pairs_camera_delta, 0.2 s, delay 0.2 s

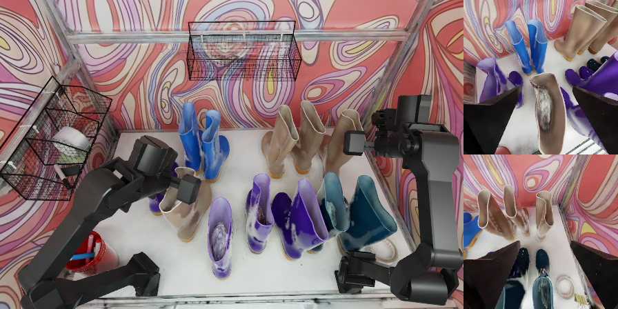R 382 -28 709, 9 -7 99, 99 6 -9, 85. L -147 55 688, 27 -6 96, 92 32 -24, 86. Camera 874, -1 -64 -77

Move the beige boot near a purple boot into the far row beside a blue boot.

R: position x=-1 y=-20 z=+9 rotation rx=+1.2 ry=-0.5 rz=+0.3 grip=+1 | L: position x=+10 y=+11 z=+8 rotation rx=+0.5 ry=+1.6 rz=+1.9 grip=-1
